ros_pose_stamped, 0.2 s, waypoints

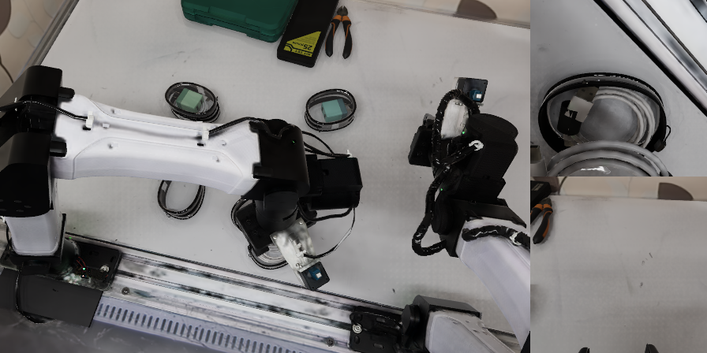R 340 -280 126, 91 6 -42, 7 -100 0, 28. L 108 -51 71, -1 0 -100, -69 72 1, 56. Camera -85 -81 698, 42 10 -90, 22 -98 0
right_pose: {position: {x: 0.3398, y: -0.2800, z: 0.1263}, orientation: {x: -0.842, y: -0.028, z: -0.539, w: 0.016}}
right_gripper: {position: 0.0278}
left_pose: {position: {x: 0.1083, y: -0.0512, z: 0.0715}, orientation: {x: 0.371, y: -0.929, z: -0.003, w: 0.002}}
left_gripper: {position: 0.0563}

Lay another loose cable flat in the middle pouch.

right_pose: {position: {x: 0.3398, y: -0.2800, z: 0.1260}, orientation: {x: -0.842, y: -0.028, z: -0.538, w: 0.016}}
right_gripper: {position: 0.0279}
left_pose: {position: {x: 0.1102, y: -0.0548, z: 0.0392}, orientation: {x: 0.375, y: -0.927, z: -0.007, w: -0.004}}
left_gripper: {position: 0.0502}
